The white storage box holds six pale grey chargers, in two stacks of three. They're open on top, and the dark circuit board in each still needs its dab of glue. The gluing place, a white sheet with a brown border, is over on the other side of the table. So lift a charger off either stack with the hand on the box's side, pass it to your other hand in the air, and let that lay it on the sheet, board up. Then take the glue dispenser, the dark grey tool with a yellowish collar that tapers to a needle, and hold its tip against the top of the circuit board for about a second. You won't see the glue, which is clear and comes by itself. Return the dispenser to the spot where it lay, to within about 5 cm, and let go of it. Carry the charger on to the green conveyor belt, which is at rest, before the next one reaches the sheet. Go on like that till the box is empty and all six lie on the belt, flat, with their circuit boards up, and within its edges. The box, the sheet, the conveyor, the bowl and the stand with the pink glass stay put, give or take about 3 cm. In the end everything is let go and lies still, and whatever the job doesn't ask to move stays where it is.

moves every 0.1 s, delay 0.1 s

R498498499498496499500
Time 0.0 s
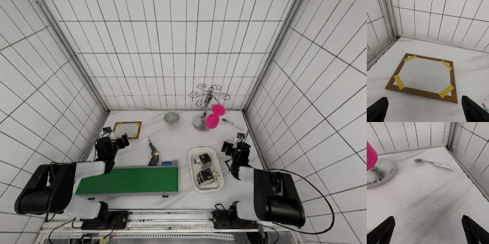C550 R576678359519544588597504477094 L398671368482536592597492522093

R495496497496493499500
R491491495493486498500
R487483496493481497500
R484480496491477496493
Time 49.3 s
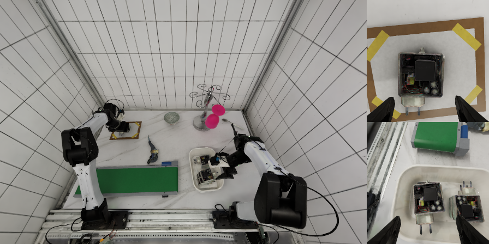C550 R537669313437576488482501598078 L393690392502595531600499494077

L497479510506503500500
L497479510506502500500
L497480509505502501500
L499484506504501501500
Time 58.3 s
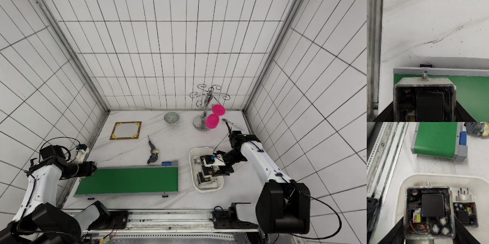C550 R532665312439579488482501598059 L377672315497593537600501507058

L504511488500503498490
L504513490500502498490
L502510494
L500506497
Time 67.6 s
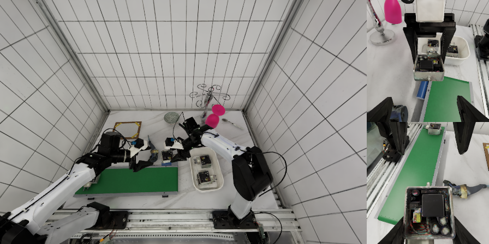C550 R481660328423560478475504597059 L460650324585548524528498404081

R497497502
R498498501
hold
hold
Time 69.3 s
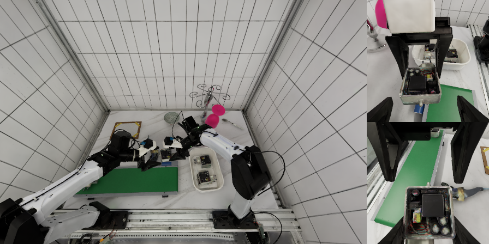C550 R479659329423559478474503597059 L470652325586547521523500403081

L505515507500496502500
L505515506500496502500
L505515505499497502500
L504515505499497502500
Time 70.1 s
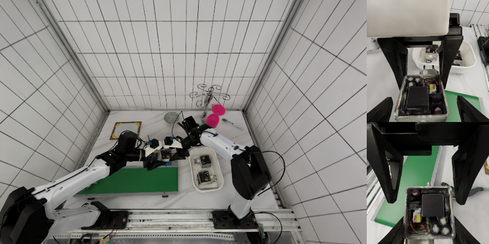C550 R479659329423559478474503597059 L475655327585547522524500403080

L497510503499497502494
L497511502499497503500
L496512502499497503500
L497511501499498502500
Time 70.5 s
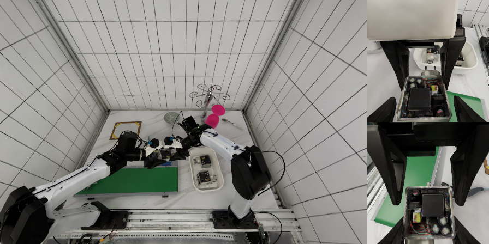C550 R479659329423559478474503597059 L475656328585547523526501403073

L498508500499499502495
L499503501500500501495
hold
hold
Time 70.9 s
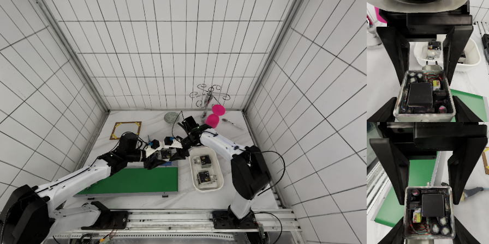C550 R479659329423559478474503597059 L474658328584549524527500404068

hold
hold
L500499500500500500477
L500499500500500500477
L501499500500500500487
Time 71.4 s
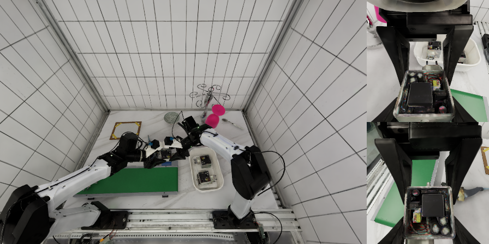C550 R479659329423559478474503597059 L474658328584549524527500404058

L500499500500500500488
L500499500500500500488
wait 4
R500500500500500500520
R500500500500500500520
R500501500500500500515
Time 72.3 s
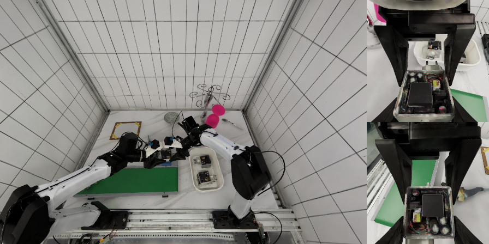C550 R479659329423559478474502597070 L474659327584550523527500404058

L501497501
R501502500 L501496501
R501502500 L501496502
R501502500 L501496502
R501502500 L501496501
R509496502 L490497498
R518489504 L479497495
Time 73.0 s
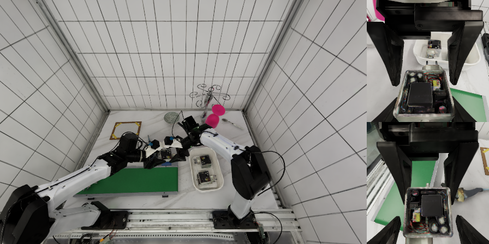C550 R479659329422559478474502596077 L474659327583550523527499404058

R529484507 L466499499501497499490
R538480509500501498500 L459504501500495499490
R542482506 L458511502498494499490
R543493499499500495500 L463516507497493499490
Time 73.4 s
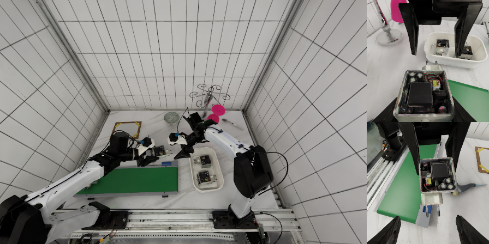C550 R486655333422560480475500597077 L463657331582548532535503406058

R543504495500500493500 L468516512497492499490
R544512493500500491500 L471514517498490498490
R534511493501500492500 L481513512498493498490
R536514492501500490500 L480514515498492498490
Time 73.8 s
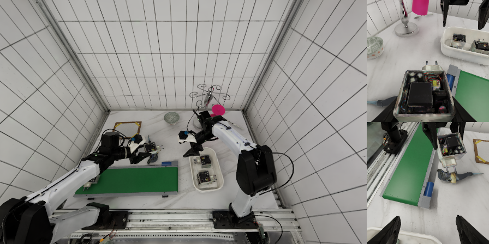C550 R498656335424563481476501597077 L452659338577549541546502411058

R539516493502501489500 L478513519499490498490
R545519494502502487500 L471515525499487498490
R538515494502502489500 L478513518499489498490
R537515494502501489500 L477513519499488498490
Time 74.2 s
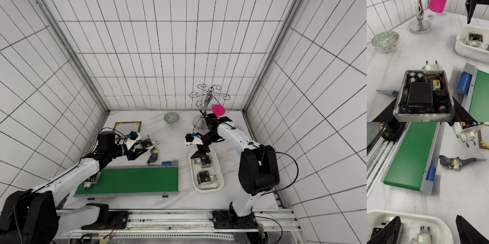C550 R508661336429568483478502598077 L444662345572548550556503417058

R538516494502501489500 L475513522498487498490
R544519493501501487500 L468515528498484498490
R537514493501501489500 L475513522498487498490
R534513492501500489500 L475508524500487498490
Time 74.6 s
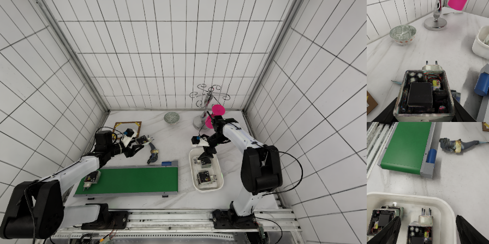C550 R518666337434574486480501598077 L437666352566548558566501425058

R533514491501500490500 L474505527501486498490
R537516491500501489500 L467507533501483498490
R531512492500501491500 L474504527502486499490
R527509493501500491500 L473502528503486499490
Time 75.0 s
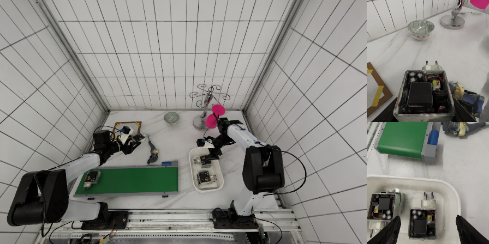C550 R526671337439578488481501598077 L429670359558549566575499434058

R522508492500500492500 L472501530503485499490
R523509492500500492500 L465503536502483499490
R519507493500500493500 L472502528502486499490
R518506494500501494500 L471502528502485499490
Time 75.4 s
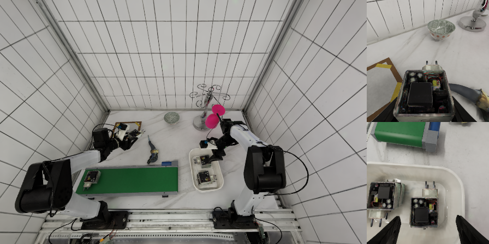C550 R531673337443581488481501598077 L421672368548548573583500445058

R516505493500501494500 L470503529502485498490
R517506493499501494500 L465505534502482498490
R515504493499501495500 L471504527502485499490
R512502493499500496500 L471504526502485499490
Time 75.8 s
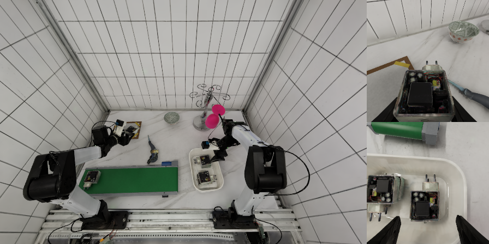C550 R534675337445583489482500598077 L413674376538548579590499457058

R509502493499500496500 L469504528503484499490
R508502492498500496500 L463506534503482499490
R508501492498501496500 L468505526502485499490
R507501492498501497500 L469506524502485499490
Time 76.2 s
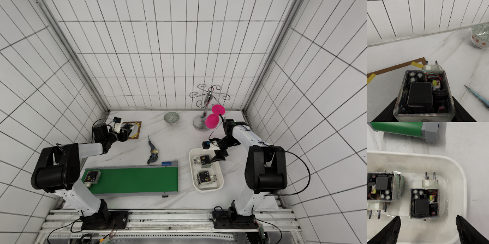C550 R535675337446583490482500598077 L405677385527547584595500469058

R506500493498501497500 L471507523502486499490
R505499494 L472509524502486499490
R503498496 L475510520502487499490
R501498496 L480510513502489499490
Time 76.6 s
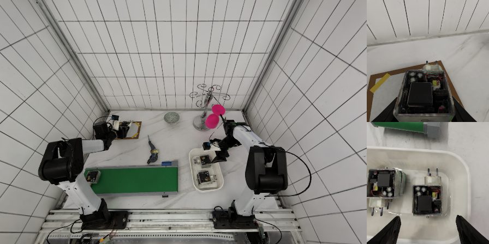C550 R536676336448585489482501598077 L398680392518547586598500480058

R500499497 L484510510502492499490
L486510508502493499490
L487509507502494499490
L489506506503495499490
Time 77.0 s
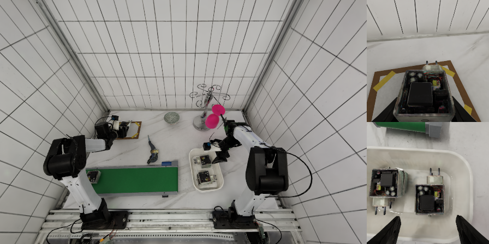C550 R536675335448585489482502598077 L395684394513548587599499486058

L490505505503496500490
L492505504503496500490
L492507503502497500490
L493506502502497499490
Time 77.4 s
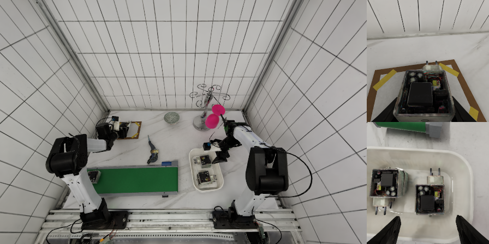C550 R536675335448585489482502598077 L394686395511547587599499487058

L494505501502497499490
L494502501502497499490
L494501501502497500490
L494503500
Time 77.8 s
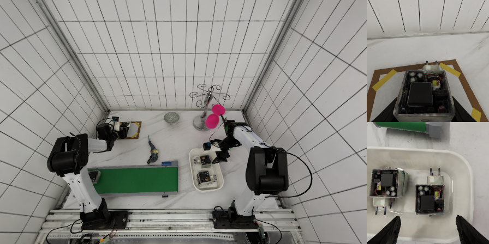C550 R536675335448585489482502598077 L394687396511546588599500488058

L494503500
L495504499
L496504498
L498503498
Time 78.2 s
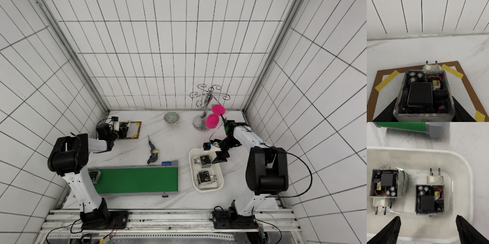C550 R536675335448585489482502598077 L393687396509545589599500490058

L500503498
L501504497
L501504497
L501503498
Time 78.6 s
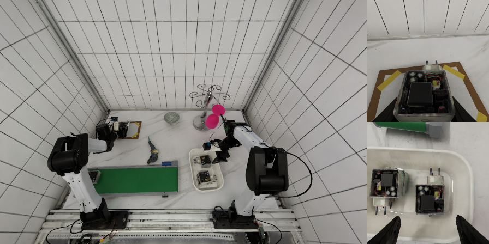C550 R536675335448585489482502598077 L392687396509545589600500491058

hold
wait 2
L501507497499501500508
L500513495
L500517493
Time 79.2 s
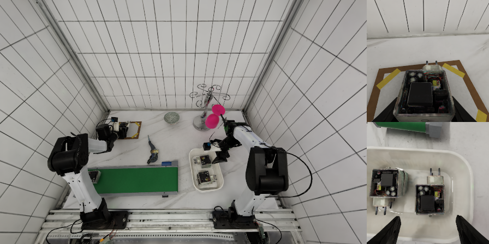C550 R536675335448585489482502598077 L393688395509545589600500491059

L500517493
L500512495
L500507497503501500500
L500507496
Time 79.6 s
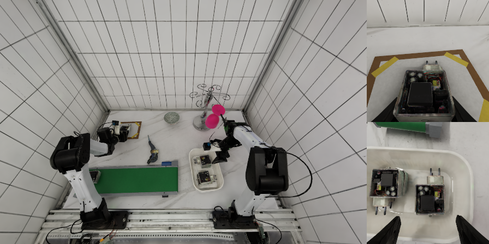C550 R536675335448585489482502598077 L392694393508547588600499491059

L500508495
L501508496
L501507496
L501507496
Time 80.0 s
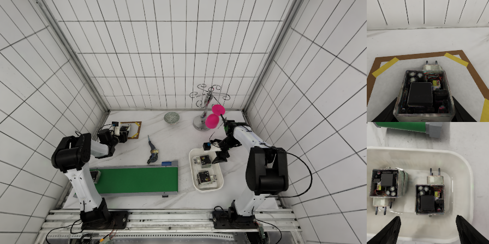C550 R536675335448585489482502598077 L392694393508544590600500491059

L501507496
L501507496
L501507496
L501507497498501500520
L501507497498501500520
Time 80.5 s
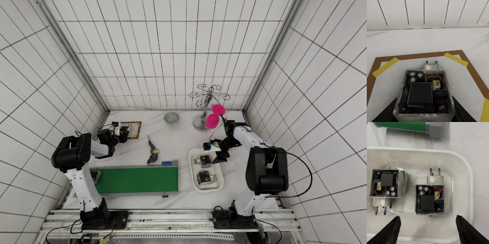C550 R536675335448585489482502598077 L392694393508544590600499491063

L501505498498501500512
L502501499
hold
hold
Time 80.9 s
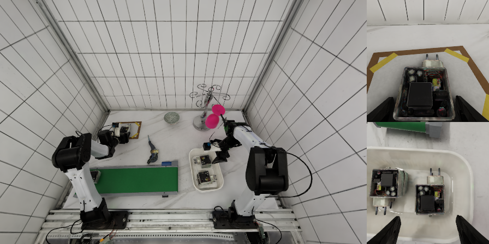C550 R536675335448585489482502598077 L392696392509545589600499491078

hold
L501498501
L500488498
L500477494
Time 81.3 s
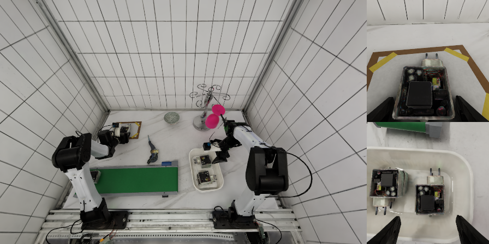C550 R536675335448585489482502598077 L392697392509546588600499490078

L502459487499499499500
L504440483499498500500
L516446482496494499496
L527464481492490498500
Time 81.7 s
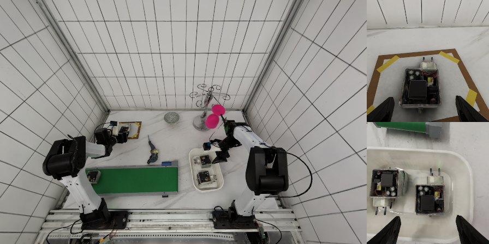C550 R536675335448585489482502598077 L393686388509547588600499490077

L532491480487488497500
L535508477483486496495
L529509476482482496495
L523502479486482497500
